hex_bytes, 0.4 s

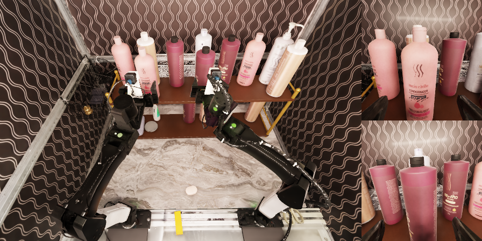R 97 407 527, -4 -14 99, 100 6 5, 92. L -156 412 516, 7 -10 99, 100 -3 -7, 91. Camera 907, -1 78 63, 100 2 0

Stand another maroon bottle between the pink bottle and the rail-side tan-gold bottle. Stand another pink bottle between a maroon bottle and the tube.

7E880B7F680A7FC8090007E67FE7FA8038097F7000
